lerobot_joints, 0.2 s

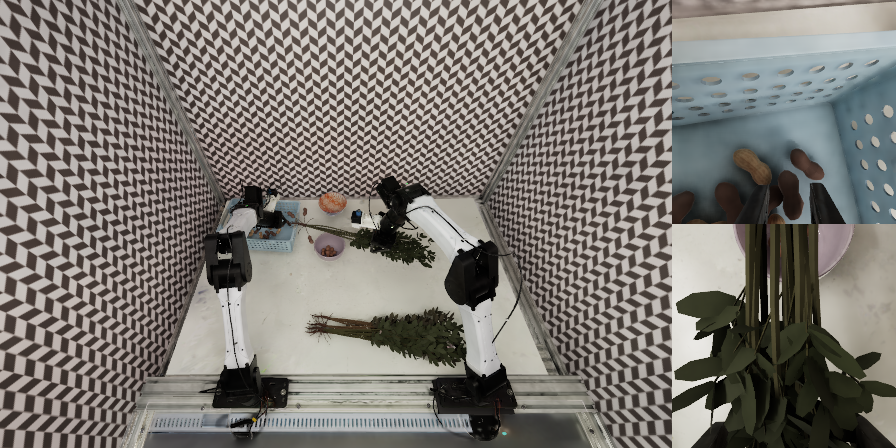R joints 25 127 123 -73 -17 -51, 412 -57 144, 6 35 -94, 98 -20 -2, 72. L joints 5 138 111 -31 22 10, 587 297 41, 52 -32 -79, -25 -94 22, 26. Camera -115 55 888, 63 2 -78, 0 -100 -2
{"right_j1.pos": 25.1, "right_j2.pos": 126.5, "right_j3.pos": 122.6, "right_j4.pos": -73.2, "right_j5.pos": -17.1, "right_j6.pos": -51.5, "right_grip.pos": 76, "left_j1.pos": 5.0, "left_j2.pos": 137.9, "left_j3.pos": 111.1, "left_j4.pos": -30.6, "left_j5.pos": 21.6, "left_j6.pos": 9.7, "left_grip.pos": 27}

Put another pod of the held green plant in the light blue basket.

{"right_j1.pos": 25.1, "right_j2.pos": 126.5, "right_j3.pos": 122.6, "right_j4.pos": -73.2, "right_j5.pos": -17.1, "right_j6.pos": -51.5, "right_grip.pos": 71, "left_j1.pos": 4.5, "left_j2.pos": 137.8, "left_j3.pos": 111.4, "left_j4.pos": -30.3, "left_j5.pos": 22.2, "left_j6.pos": 8.7, "left_grip.pos": 28}
